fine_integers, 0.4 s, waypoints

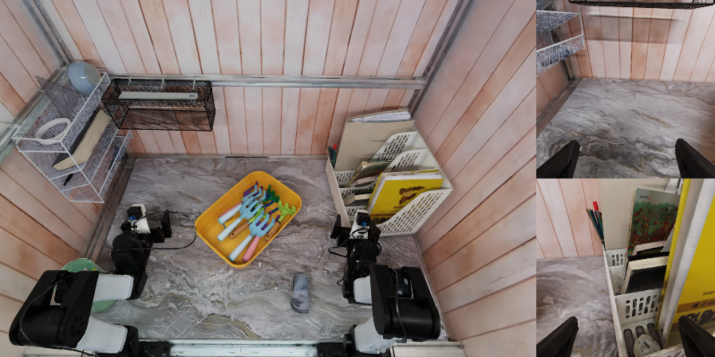R 368 -344 126, 98 -15 -15, -15 -99 1, 89. L 379 308 137, 99 4 -16, 5 -100 2, 87. Camera -82 -72 933, 61 1 -79, 1 -100 0
36769,-34403,12648,23034,-1610,19781,8880,37891,30768,13678,-23753,-751,-20311,8698

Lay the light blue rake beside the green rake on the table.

36769,-34403,12648,23034,-1610,19781,8880,37129,24035,14521,-26998,3445,-16282,7315
